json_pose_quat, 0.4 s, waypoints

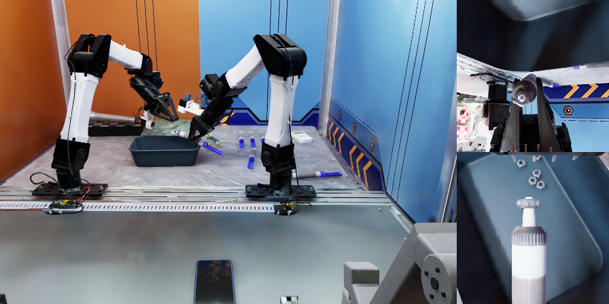R 251 -29 100, 22 59 -77, 92 -38 -3, 18. L 290 44 160, -32 -70 -63, 91 -41 -2, 24. Camera -976 -165 491, 94 1 -34, 1 -100 0
{"right": {"position": [0.251, -0.029, 0.100], "rotation": [0.199, -0.786, -0.518, -0.272], "gripper": 0.018}, "left": {"position": [0.290, 0.044, 0.160], "rotation": [0.227, 0.756, 0.495, -0.363], "gripper": 0.024}}

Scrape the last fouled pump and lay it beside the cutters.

{"right": {"position": [0.261, -0.019, 0.114], "rotation": [0.199, -0.783, -0.509, -0.297], "gripper": 0.000}, "left": {"rotation": [0.227, 0.757, 0.494, -0.363], "gripper": 0.000}}
